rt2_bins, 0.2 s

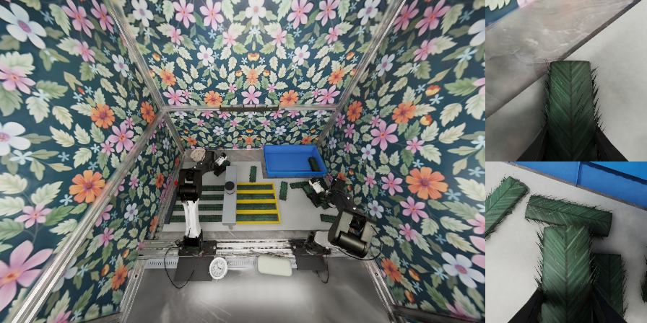R 276 -380 68, 50 20 -84, 37 -93 0, 38. L 523 214 34, 48 -40 -78, -64 -77 0, 38. Camera -119 63 898, 63 0 -77, -1 -100 0

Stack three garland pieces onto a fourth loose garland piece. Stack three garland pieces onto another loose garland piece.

0 132 121 131 127 128 113 187 128 128 139 128 128 128 189
